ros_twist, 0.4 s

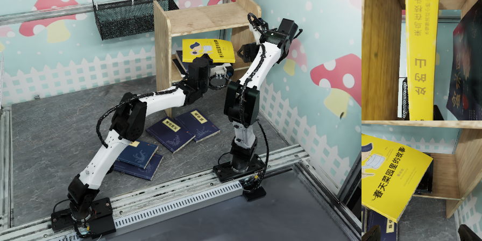R 247 -429 377, 88 8 -46, 9 -100 -1, 79. L 336 -290 324, 87 -49 7, 6 -2 -100, 13. Camera -726 236 1018, 70 -28 -66, -36 -93 1

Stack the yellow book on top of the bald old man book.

right_twist: {linear: {x: 0.000, y: -0.001, z: 0.001}, angular: {x: 0.00, y: -0.01, z: 0.00}}
right_gripper: {position: 0.080}
left_twist: {linear: {x: 0.024, y: -0.023, z: -0.038}, angular: {x: 0.01, y: 0.03, z: 0.06}}
left_gripper: {position: 0.000}
